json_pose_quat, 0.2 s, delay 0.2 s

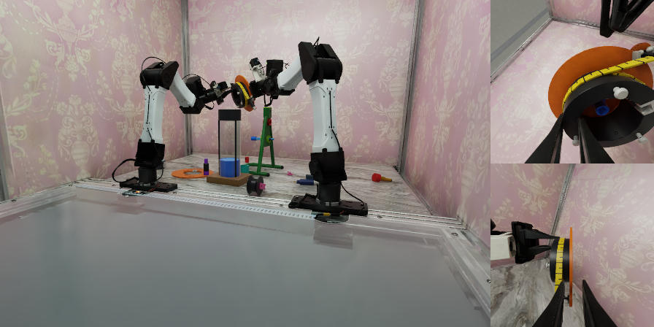R 424 61 368, 72 70 6, 64 -69 35, 24. L 478 183 372, 64 -69 35, 5 -41 -91, 20. Camera -796 -343 273, 92 33 -19, 34 -94 0
{"right": {"position": [0.424, 0.061, 0.368], "rotation": [0.151, -0.579, -0.365, -0.713], "gripper": 0.024}, "left": {"position": [0.478, 0.183, 0.372], "rotation": [0.205, -0.271, 0.503, -0.795], "gripper": 0.020}}

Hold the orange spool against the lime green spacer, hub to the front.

{"right": {"position": [0.438, 0.077, 0.365], "rotation": [0.152, -0.585, -0.366, -0.708], "gripper": 0.023}, "left": {"position": [0.478, 0.183, 0.373], "gripper": 0.000}}
